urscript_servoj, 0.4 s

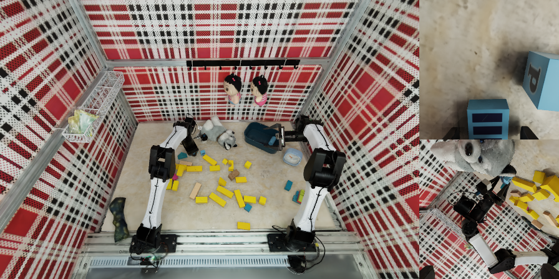R joints -12 123 109 -73 -69 48, 451 -244 198, 23 91 -36, -75 -7 -66, 86. L joints -15 144 128 -68 8 48, 490 159 17, 6 -15 -99, -89 -46 1, 49. Camera -119 52 888, 63 0 -78, 0 -100 -1
servoj([-0.2114, 2.1509, 1.8964, -1.2747, -1.2077, 0.8304]) # right
rq_move(13) # right
servoj([-0.2535, 2.5201, 2.2287, -1.1797, 0.1336, 0.8438]) # left
rq_move(117) # left

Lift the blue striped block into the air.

servoj([-0.1703, 2.0572, 1.7851, -1.1529, -1.2595, 0.9548]) # right
rq_move(12) # right
